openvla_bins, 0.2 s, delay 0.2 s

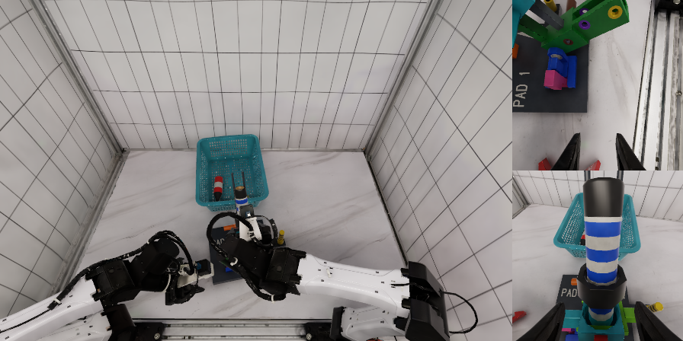R -28 162 727, -20 -33 92, 97 -17 15, 66. L -159 316 736, 60 38 70, 21 77 -60, 31. Camera 886, 0 -65 -76

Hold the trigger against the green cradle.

128 128 128 128 128 128 183 117 135 121 122 116 153 85
